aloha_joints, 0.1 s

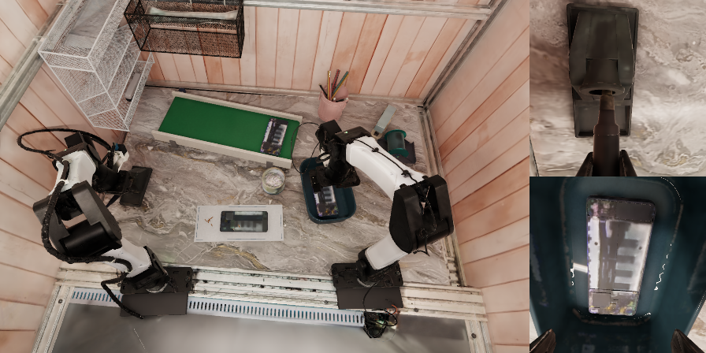R joints 20 90 65 -66 1 12, 247 -214 98, -2 -1 -100, 15 -99 0, 90. L joints 29 90 61 -54 8 35, 266 426 81, 15 -7 -99, -12 -99 5, 18. Camera -151 0 942, 46 -2 -89, -3 -100 0
[0.498, 1.579, 1.058, -0.937, 0.137, 0.617, 0.20, 0.358, 1.568, 1.133, -1.150, 0.010, 0.204, 0.96]

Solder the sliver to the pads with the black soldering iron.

[0.495, 1.579, 1.070, -0.938, 0.126, 0.621, 0.00, 0.358, 1.568, 1.133, -1.150, 0.010, 0.204, 0.97]
